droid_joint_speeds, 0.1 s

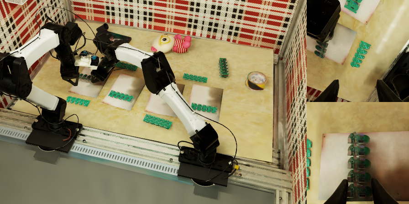R joints 58 152 138 -46 -17 -26, 289 249 43, 0 56 -83, 100 -4 -2, 36. L joints -8 59 54 -77 3 61, 165 274 152, 11 -7 -99, -92 -37 -8, 58. Camera -705 -290 1068, 66 18 -73, 26 -97 0

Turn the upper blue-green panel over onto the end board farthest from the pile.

[0.00, -0.02, -0.02, 0.01, 0.00, 0.00, 0.71, 0.00, 0.00, 0.00, 0.00, 0.00, 0.00, 0.34]
